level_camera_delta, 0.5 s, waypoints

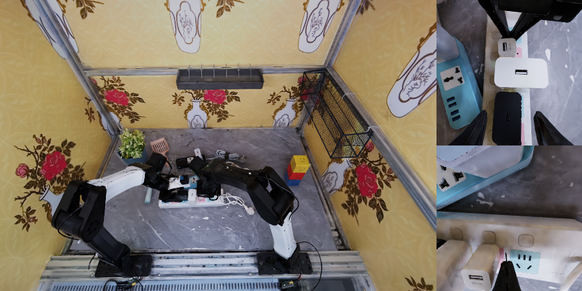R -63 826 404, -16 98 8, 99 16 2, 0. L -181 806 400, 58 82 0, 2 -2 -100, 54. Camera 882, -1 76 65, 100 1 0

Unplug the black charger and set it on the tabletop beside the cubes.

R507526498498501498500 L506509503501500500499
